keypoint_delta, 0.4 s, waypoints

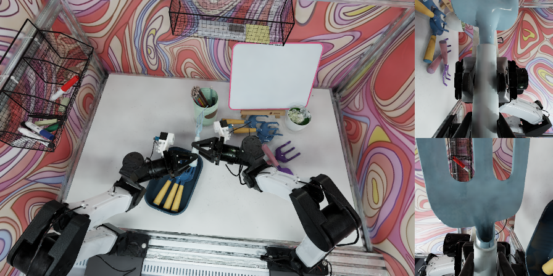R -27 661 280, -97 1 23, 0 100 -2, 21. L -32 661 239, 95 3 31, 3 -100 1, 24. Camera 857, 2 90 43, 100 -2 0

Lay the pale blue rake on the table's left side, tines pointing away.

R502499499500470499499524498 L500501499499521502501473503
